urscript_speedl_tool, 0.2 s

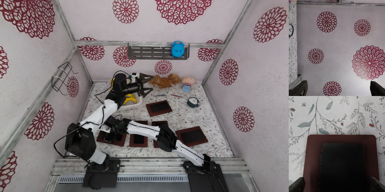R -238 838 335, -58 81 8, 14 0 99, 91. L 50 488 495, 94 0 33, -1 -100 2, 92. Camera 876, 2 77 64, 100 -2 0

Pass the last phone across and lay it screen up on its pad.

speedl(in_tool([0.023, 0.001, -0.018, -0.02, 0.07, 0.01]), a=5) # right
rq_move(0) # right
speedl(in_tool([0.000, 0.000, 0.000, 0.00, 0.00, 0.00]), a=5) # left
rq_move(0) # left
